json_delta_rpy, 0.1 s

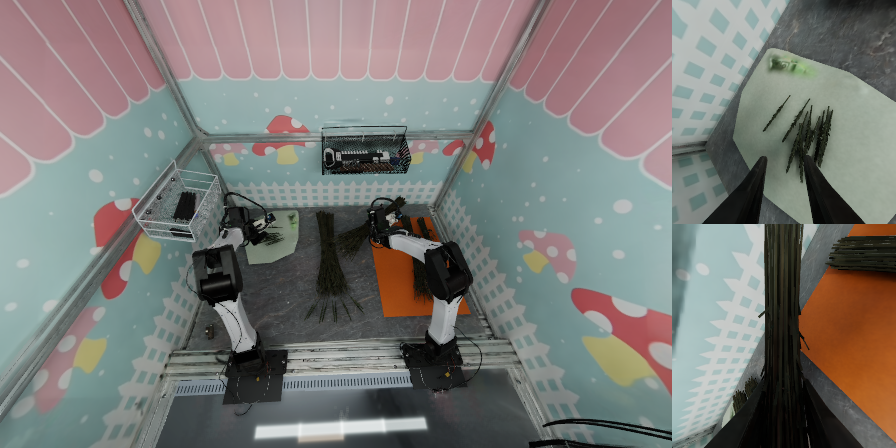R 515 -168 130, 80 -12 -58, -56 -49 -67, 37. L 510 349 92, 62 -25 -74, -71 -57 -41, 39. Camera -126 55 884, 65 -4 -76, -5 -100 2

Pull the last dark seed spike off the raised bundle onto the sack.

{"right": {"position": {"x": -7.0, "y": -6.1, "z": -4.2}, "rotation": {"roll": -2.0, "pitch": 1.6, "yaw": 3.1}, "grip": 0.00}}
